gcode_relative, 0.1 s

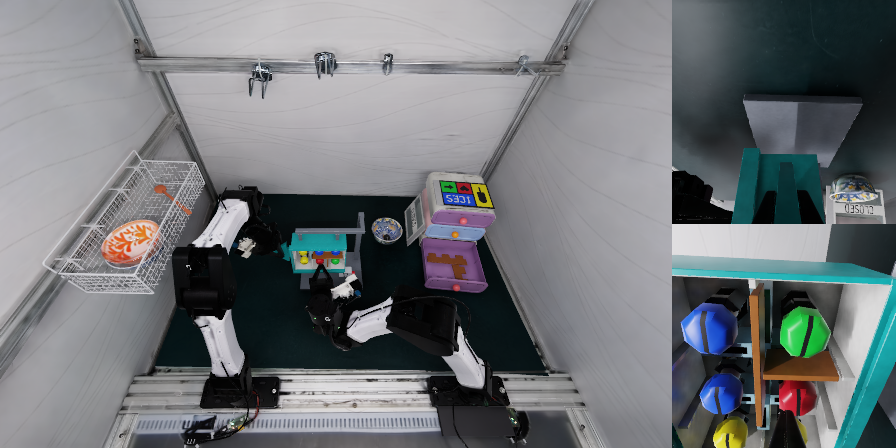R 311 97 135, 100 7 -5, -4 -4 -100, 0. L 361 228 145, -3 -42 -90, 100 1 -3, 10. Camera -125 64 865, 64 -2 -76, -1 -100 1

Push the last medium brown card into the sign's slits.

T1 G91 G1 X-1.3 Y-8.0 Z4.0 A-0.9 B0.8 C0.3 S0.0
T2 G91 G1 X0.0 Y0.0 Z0.0 A0.0 B0.0 C0.0 S0.0
